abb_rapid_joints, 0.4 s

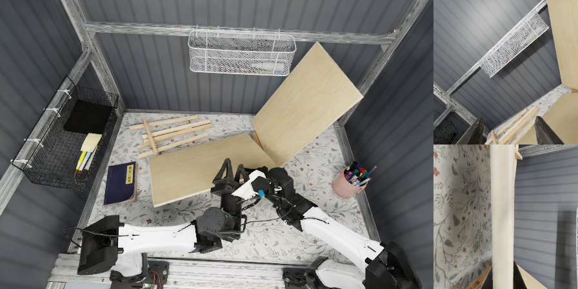R joints 38 72 41 10 -2 -83, 315 -51 196, 70 60 -39, 39 13 91, 9. L joints -77 85 56 55 -72 66, 242 -4 363, 99 -5 13, 4 -76 -65, 46. Camera -91 33 953, 57 2 -82, 5 -100 1
T_ROB_R: MoveAbsJ [37.5,72.1,41.0,9.6,-1.6,-83.1], vmax, fine, tool0;
T_ROB_R: g_MoveTo 8.8;
T_ROB_L: MoveAbsJ [-76.5,85.1,56.2,54.7,-71.9,65.8], vmax, fine, tool0;
T_ROB_L: g_MoveTo 46.0;

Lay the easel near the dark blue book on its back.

T_ROB_R: MoveAbsJ [39.7,76.4,29.4,28.8,-1.4,-85.2], vmax, fine, tool0;
T_ROB_R: g_MoveTo 0.0;
T_ROB_L: MoveAbsJ [-75.2,86.5,58.7,55.6,-68.4,62.5], vmax, fine, tool0;
T_ROB_L: g_MoveTo 46.4;
